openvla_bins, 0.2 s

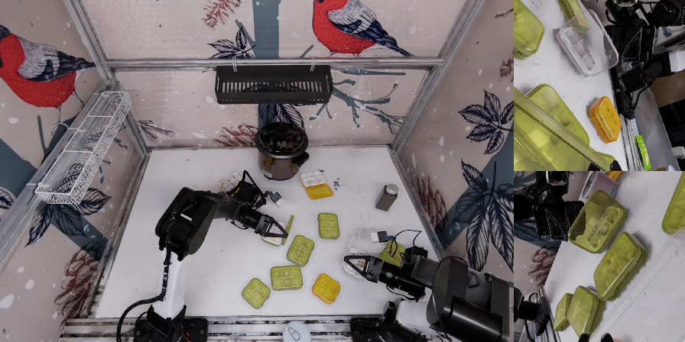R 280 271 805, -86 -21 45, 39 28 88, 6. L 87 206 858, 90 42 -14, -9 -14 -99, 5. Camera 872, -1 -65 -76

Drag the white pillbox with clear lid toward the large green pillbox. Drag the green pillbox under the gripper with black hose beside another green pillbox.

128 128 128 128 128 128 5 127 129 128 128 128 127 6
